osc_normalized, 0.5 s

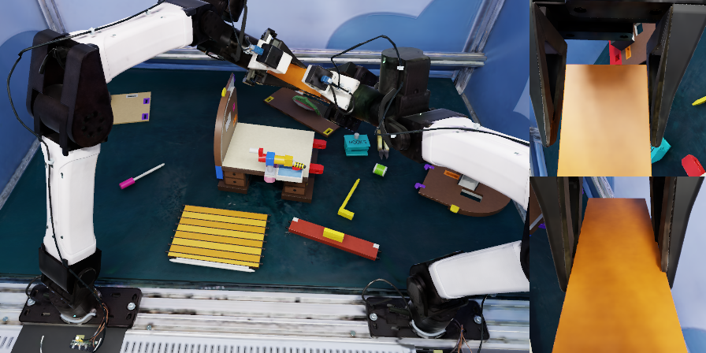R 342 -125 243, 77 59 -26, 56 -40 73, 57. L 352 -69 262, -10 -90 -42, -57 39 -72, 38. Camera -296 -34 686, 67 3 -74, 4 -100 0

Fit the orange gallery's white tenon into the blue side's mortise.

[-0.239, -0.295, 0.160, 0.013, 0.032, -0.097, -0.20, 0.019, -0.006, -0.029, 0.037, 0.059, 0.043, 1.00]
